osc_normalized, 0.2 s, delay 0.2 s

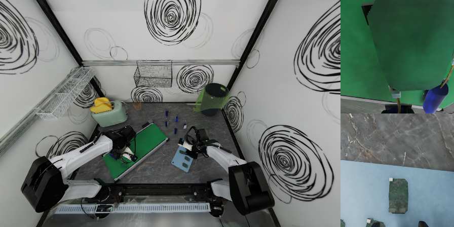R 234 -184 52, 19 48 -86, 92 -38 -1, 36. L 223 246 91, 17 31 -94, -87 50 0, 19. Camera -55 -71 801, 64 0 -77, 0 -100 0

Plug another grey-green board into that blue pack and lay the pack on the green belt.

[0.000, 0.000, 0.000, 0.001, 0.002, -0.004, 0.20, 0.016, 0.006, -0.094, -0.008, -0.012, 0.000, 1.00]
